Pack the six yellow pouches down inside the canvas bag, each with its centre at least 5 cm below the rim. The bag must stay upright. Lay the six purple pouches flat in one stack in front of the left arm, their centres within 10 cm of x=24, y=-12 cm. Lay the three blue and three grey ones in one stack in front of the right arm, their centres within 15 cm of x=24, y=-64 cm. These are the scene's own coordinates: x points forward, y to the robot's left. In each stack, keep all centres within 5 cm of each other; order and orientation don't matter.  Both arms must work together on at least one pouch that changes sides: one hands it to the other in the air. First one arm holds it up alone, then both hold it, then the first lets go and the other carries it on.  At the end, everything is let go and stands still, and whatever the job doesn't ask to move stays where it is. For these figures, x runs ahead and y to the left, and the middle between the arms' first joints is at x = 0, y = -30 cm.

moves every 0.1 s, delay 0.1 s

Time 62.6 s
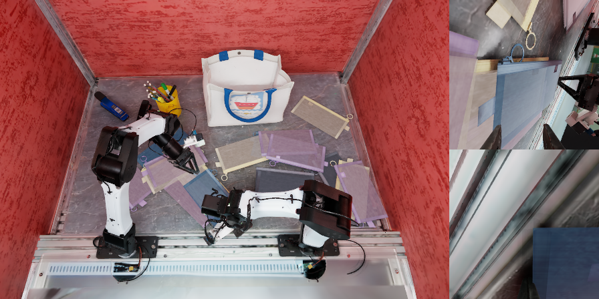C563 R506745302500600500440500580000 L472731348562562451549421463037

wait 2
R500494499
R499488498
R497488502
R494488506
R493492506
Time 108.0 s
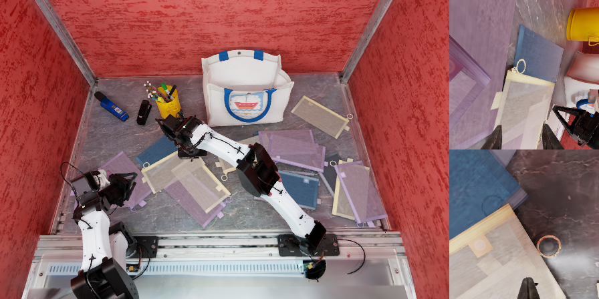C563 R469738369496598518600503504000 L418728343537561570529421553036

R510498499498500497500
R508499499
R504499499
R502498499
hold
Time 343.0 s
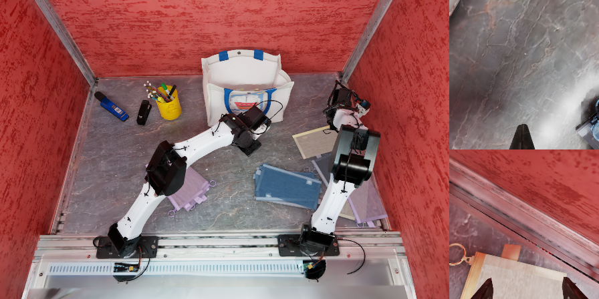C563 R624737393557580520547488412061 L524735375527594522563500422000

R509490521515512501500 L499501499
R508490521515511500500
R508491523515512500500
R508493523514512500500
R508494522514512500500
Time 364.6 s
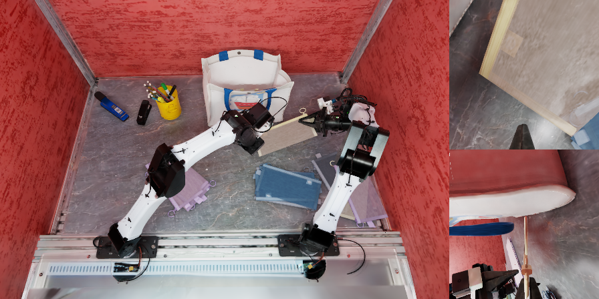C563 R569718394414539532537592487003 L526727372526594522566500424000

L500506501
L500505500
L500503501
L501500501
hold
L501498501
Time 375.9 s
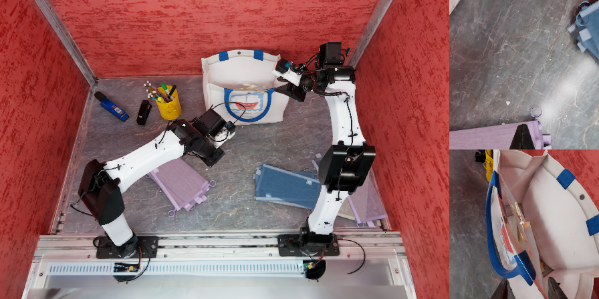C563 R545681401435562544536474590038 L491711354526594522565499424000

R532517463487514492505
R532518462487514492505
R532520462486514493500
R533522461485515493505
R532521460485515493505
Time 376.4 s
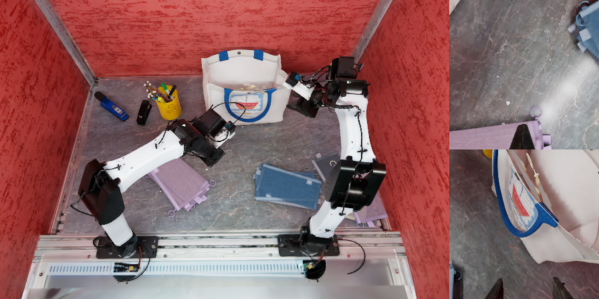C563 R556685388447572544548483586045 L491711354526594522565499424000

R531521460485514493500
R531521458485514492505
R531522457484514492505
R530522457484514493500
R529523456484514493505
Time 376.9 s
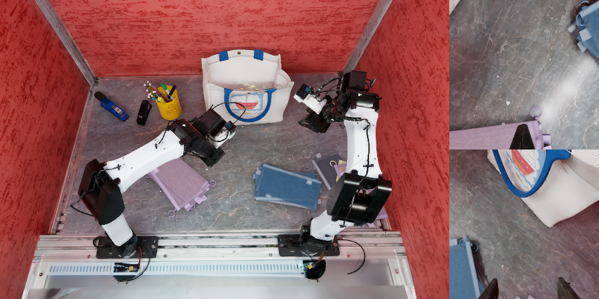C563 R566691375459582541561491579052 L491711354526594522565499424000

R530524455484514493505
R528523456484513493500
R529522455484513493505
R528523455483513493505
R527523454483513493500
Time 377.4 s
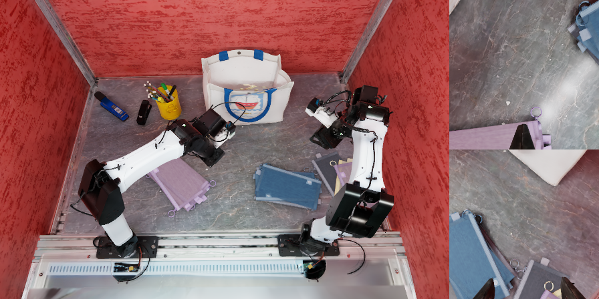C563 R577697362471589535573497568061 L491711354526594522565499424000

R527523453483513493505
R527523452483513493505
R526522453484513493500
R525522453483513493505
R525522453483512494505
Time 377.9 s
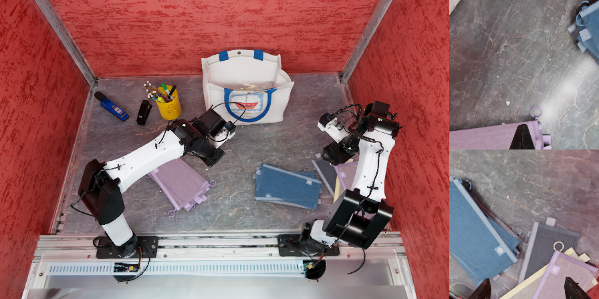C563 R587704349483595525583500555067 L491711354526594522565499424000

R525522453483512494500
R525522452483512494505
R524522451483512494505
R522521452483511494500
R522522452483511494505
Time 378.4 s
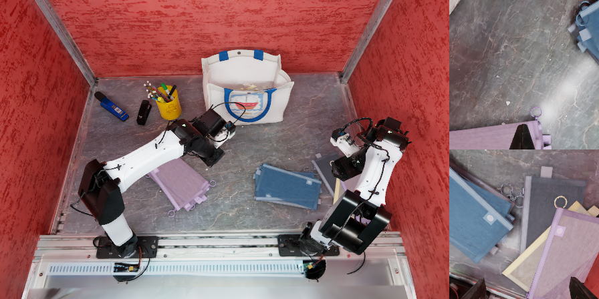C563 R598712334494599511592502538075 L491711354526594522565499424000

R522522452483511494505
R522521454484511494500
R523521455484510494500
R524521456484510493500
R523521456484510494500
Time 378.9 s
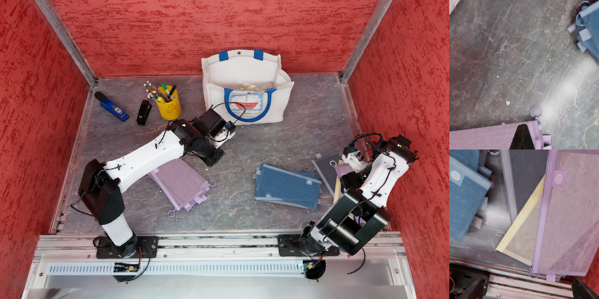C563 R606719322500600498597500523079 L491711354526594522565499424000

R522523456483510494500
R522524457483510495500
R520525459483509496500
R514519467486506497500
R511516472488505497500
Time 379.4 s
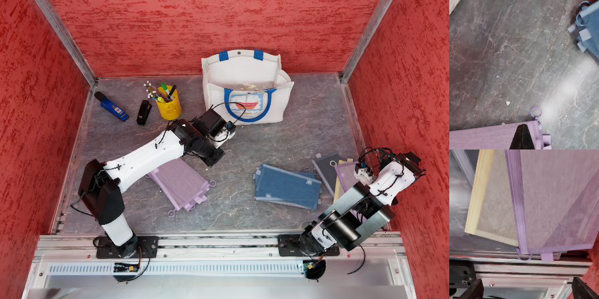C563 R615726309505599484599496509079 L491711354526594522565499424000

R508514474489505498500
R507515474489505499500
R504515475489505500500
R502513478490504500500
R501511479490503501500
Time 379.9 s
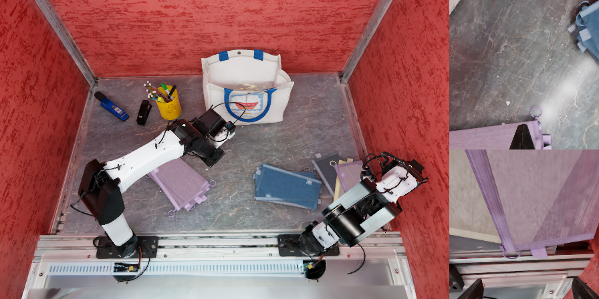C563 R619730305508597479600492504079 L491711354526594522565499424000

R500510480491503501500
R499510480491503501500
R498510480491503502500
R498509481491503502500
R497507482492502502500
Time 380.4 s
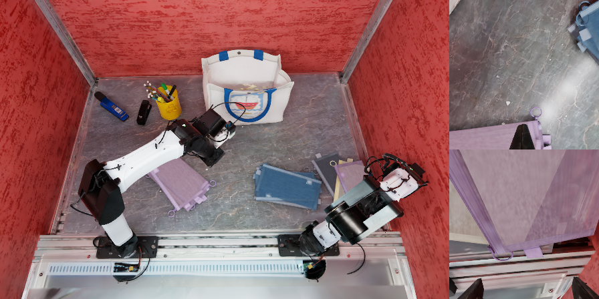C563 R621733303509596475600491500079 L491711354526594522565499424000

R495506484493501503500
R493505485493501503500
R492504486493500503500
R492504486493500504500
R492504486493500504500
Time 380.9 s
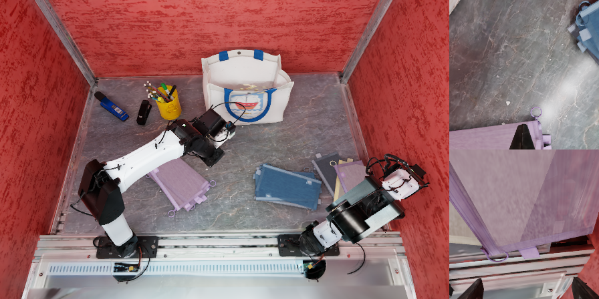C563 R622733302510596474599490500079 L491711354526594522565499424000

R492503488494500504500
R493502490496500503500
R494501494497500502500
R497500497
hold
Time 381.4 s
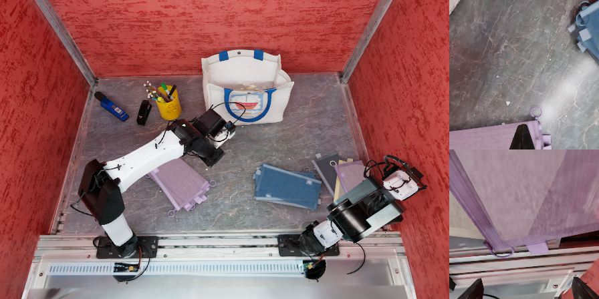C563 R620734299507595469600492499079 L491711354526594522565499424000

hold
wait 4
R500508501501500501500
R499515501
R499521502
R500521503
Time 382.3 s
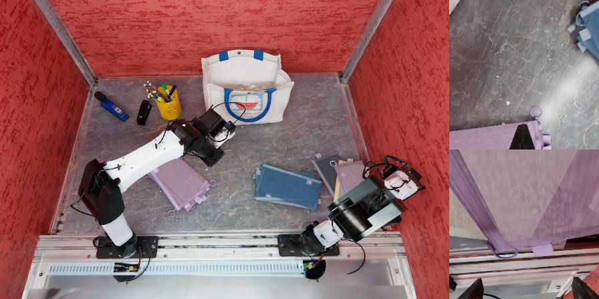C563 R619737298505594467600495499079 L491711354526594522565499424000

R503517505502499499500
R504513505503500499500
R504511505503500499500
R504511504
R503510504
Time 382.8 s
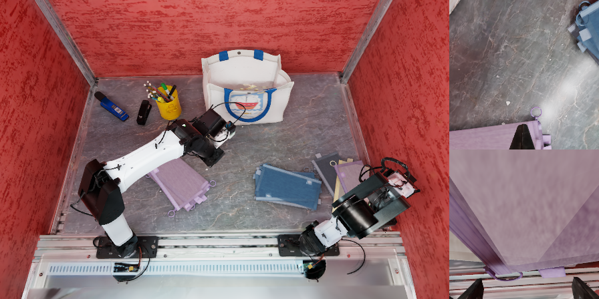C563 R619742297504594467600495500079 L491711354526594522565499424000

R502510504
R502511504
R502509504
R502507504
R502504504
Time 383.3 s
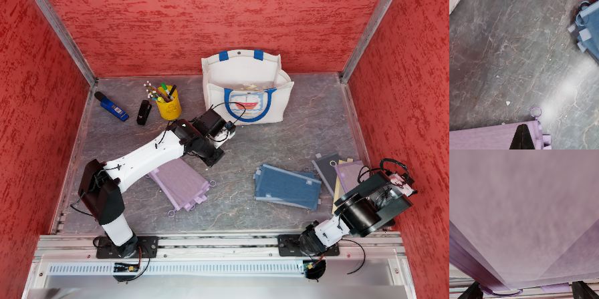C563 R619744297504594467600495500079 L491711354526594522565499424000

R502504504
R502504504
R502504504
R502504504
R502504504
R502504504
R502504504
R502504504
R502504504
R502504504
R501503509502496499500
R501502513502493499500
R500502517501488500500
R499502522502485501500
R499502525502483502500
R500503527502483503500
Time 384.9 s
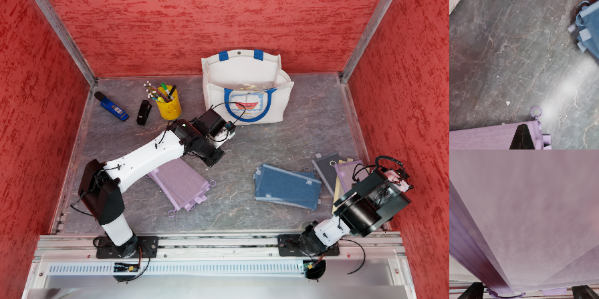C563 R618744301508594466599496513079 L491711354526594522565499424000

R500503531502484504500
R501503535503485504500
R501502539504488503500
R501501541505491502500
R499502542505494502500
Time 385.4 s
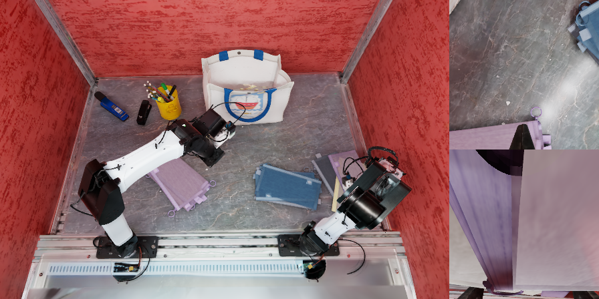C563 R618744311511593466595500533079 L491711354526594522565499424000

R498502541505497502500
R497502541505499502500
R496502541505501502500
R494502541505501502500
R494502541505502502500
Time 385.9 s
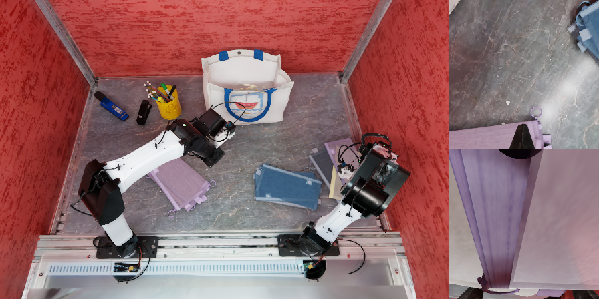C563 R619745324513594467592500538079 L491711354526594522565499424000

R493502540504502502500
R494501540504502502500
R493501540504502502500
R493501539504502502500
R493501538503501501500
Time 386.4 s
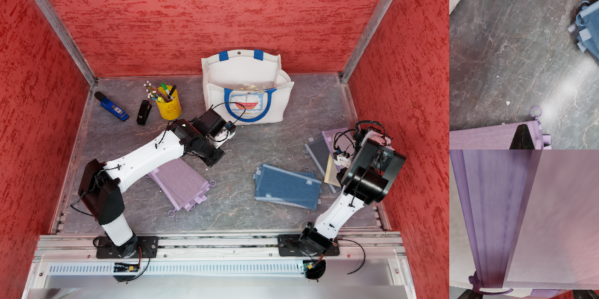C563 R618745338513594469592500540079 L491711354526594522565499424000

R493501537
R493501537502499501500
R493501536502498501500
R494501536502497501500
R493501535502496501500
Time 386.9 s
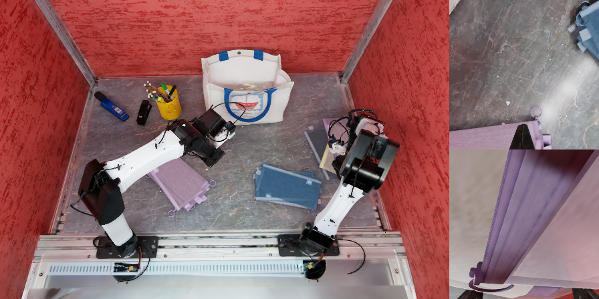C563 R616745350514594470590500544079 L491711354526594522565499424000

R494501534502495501500
R493501534501494501500
R494501533501493501500
R494501533501491501500
R494501532501490501500
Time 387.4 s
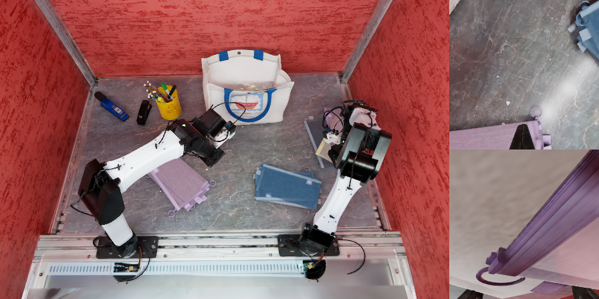C563 R615745362517595473586500552079 L491711354526594522565499424000

R494502530500490501500
R495502523500492501500
R495502519500492501500
R496502516500493500500
R496502517500493500500
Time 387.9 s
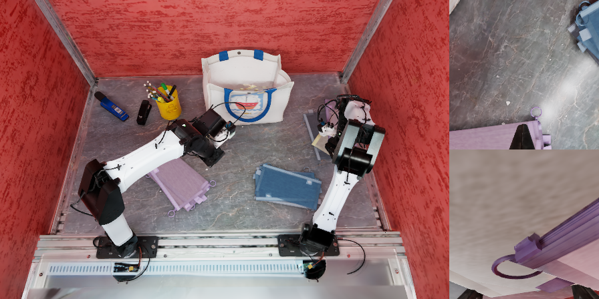C563 R614745371519595475580500560079 L491711354526594522565499424000

R496502517500494500500
R496502515500494500500
R497502514500495500500
R497502513500495500500
R497502514500495500500
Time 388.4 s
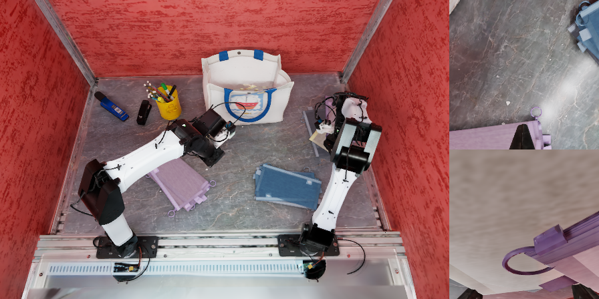C563 R613745374520595476577500564079 L491711354526594522565499424000

R497502511500496500500
R498502508500497500500
R498502506
R498502505
R498502505
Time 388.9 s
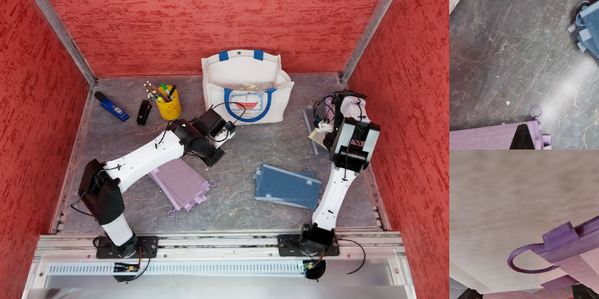C563 R613745376521595476576500566079 L491711354526594522565499424000

R498502505
R498502505
R499502504
R499502502
R499502501
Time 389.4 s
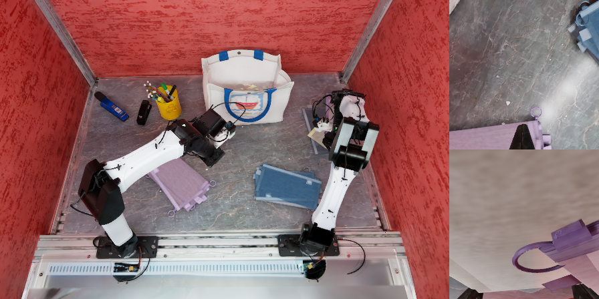C563 R613745377521595476574500567079 L491711354526594522565499424000

R500502501
R500502501
R499502501
R499502500
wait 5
R504496495
R509491491
R510475489
R510458488
R510456499504504501500
R511454508508507502500
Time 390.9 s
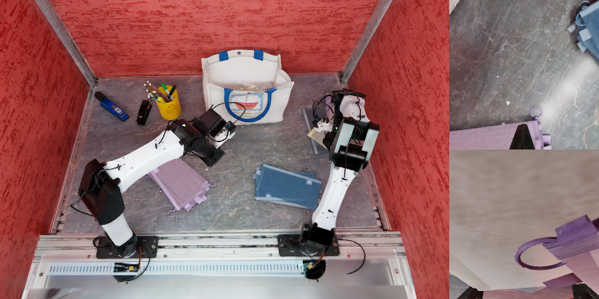C563 R613743377520595477574501567079 L491711354526594522565499424000

R512458519514510503500
R510465523516513505500
R510472527517516506500
R510477530517517507500
R510483532517517507495
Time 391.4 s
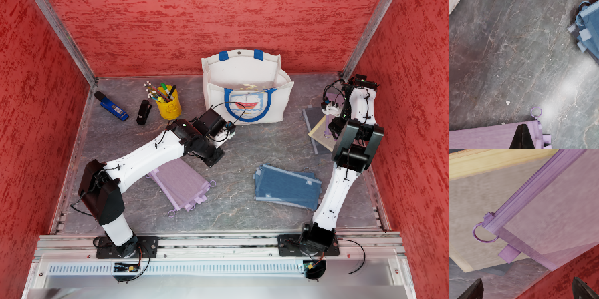C563 R616733391513599498582490557079 L491711354526594522565499424000

R510485534518518507495
R511484536520518507500
R513482539521518507500
R515481541523518506500
R516481544523519506500
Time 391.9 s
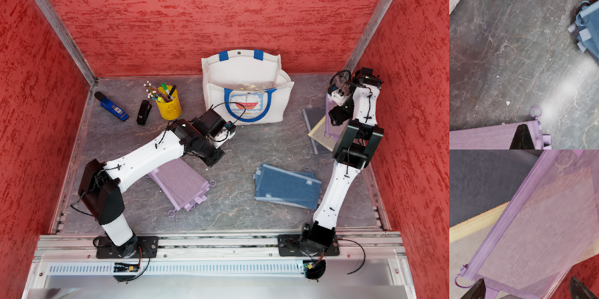C563 R617734406505598518592488538075 L491711354526594522565499424000

R516482544523519506500
R517482546524519506500
R516482547525518506500
R515481549525518506500
R516482550526518505495
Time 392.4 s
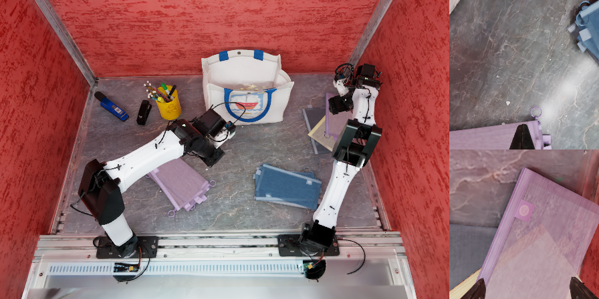C563 R619735423503592540598489517075 L491711354526594522565499424000

R517484550526518505495
R516481537521514503500
R515483533519513503500
R513486530517512503500
R513489530517512503500
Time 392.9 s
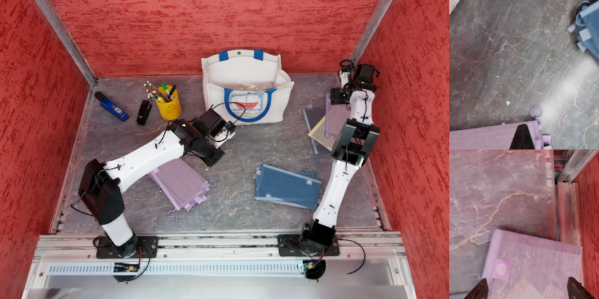C563 R623736436507581558600493498070 L491711354526594522565499424000

R510489522513509502500
R510488519512508502500
R510486517512508501500
R511487516511507501500
R510489514510507500500
